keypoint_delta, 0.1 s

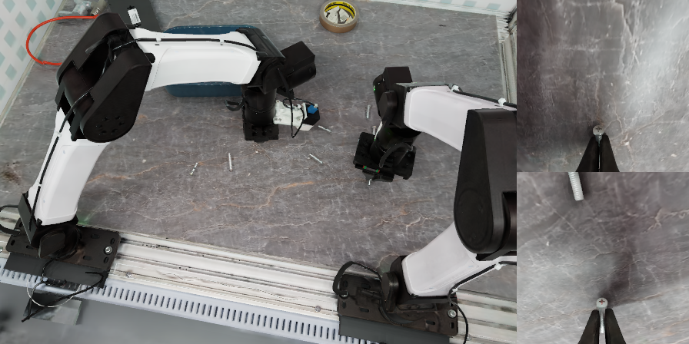R 221 706 317, -1 100 -2, 95 0 -32, 4. L -5 712 408, -2 100 -2, 7 -1 -100, 4. Camera 728, -1 91 42, 100 1 0

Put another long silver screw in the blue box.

R501477500506500499497500502 L502472501502501505503501496
